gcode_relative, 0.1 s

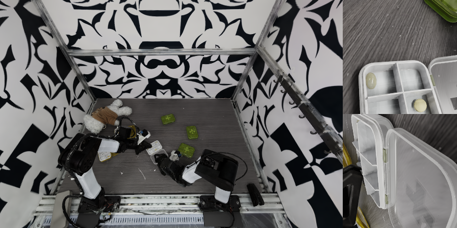R 226 23 32, 62 56 -54, -44 -32 -84, 51. L 313 78 32, 17 -82 -54, -91 -35 24, 3. Camera -117 -53 893, 62 -1 -78, -1 -100 0

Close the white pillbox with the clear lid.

T1 G91 G1 X2.2 Y4.0 Z10.6 A1.1 B-0.5 C0.0 S52.4
T2 G91 G1 X0.4 Y-0.1 Z-0.2 A0.3 B0.4 C0.1 S3.8
